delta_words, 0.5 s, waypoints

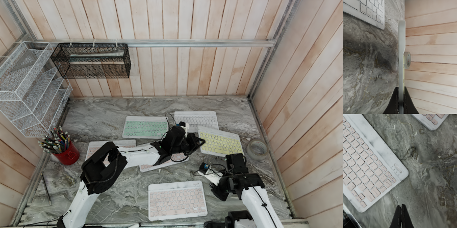R 171 829 287, -37 89 27, 56 -2 83, 0. L 145 793 476, 85 36 37, 38 -92 1, 6. Camera 908, 0 78 63, 100 0 0

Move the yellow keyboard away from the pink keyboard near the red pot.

L left 9 down 31 near 3 tipnear 1 tipleft 8 open 26
